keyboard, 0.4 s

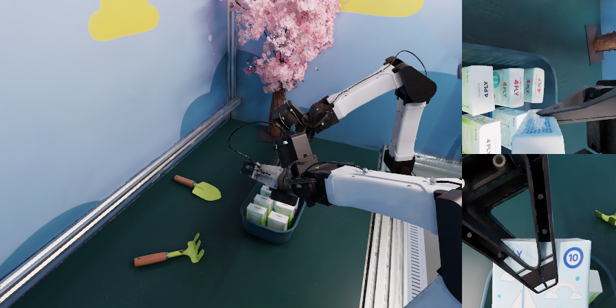R 143 493 619, -42 43 -80, -88 2 47, 44. L 128 478 588, -10 61 79, 31 -74 60, 18. Camera 651, 0 56 83, 100 0 0

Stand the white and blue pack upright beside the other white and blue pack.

R> d10 r4 w8 q1 l1 z24 L> a1 r2 x3
